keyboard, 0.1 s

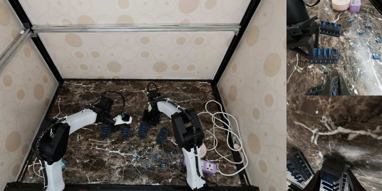R 6 899 490, -41 91 -3, 90 40 -17, 44. L -90 840 430, 79 60 -10, -16 6 -98, 10. Camera 929, -1 79 62, 100 1 0

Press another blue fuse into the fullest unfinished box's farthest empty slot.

R> a1 w1 x6 L> x1
